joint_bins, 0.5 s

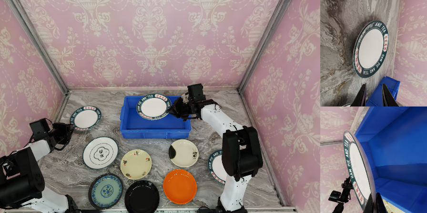R joints 14 106 82 -24 -37 56, 441 -91 166, 36 71 -61, -30 -53 -79, 6. L joints 26 91 44 5 29 -67, 393 404 94, 79 -15 -59, 58 -10 81, 25. Camera -118 -49 887, 63 0 -78, 0 -100 -1

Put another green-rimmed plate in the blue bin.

132 138 133 127 132 124 0 128 128 128 128 128 128 65
